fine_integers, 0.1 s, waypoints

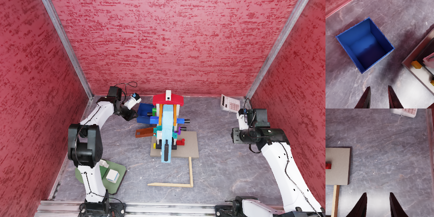R 288 -307 225, 52 0 -85, 0 -100 0, 33. L 467 206 139, 37 -48 -80, -70 -71 10, 27. Camera -122 37 898, 65 1 -76, 2 -100 1
28778,-30663,22507,30215,52,8559,3312,46748,20586,13890,25181,-9916,7771,2719

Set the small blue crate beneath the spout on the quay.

28795,-30587,22503,30273,-13,8580,3308,51069,21110,12287,28033,-5989,8196,2610
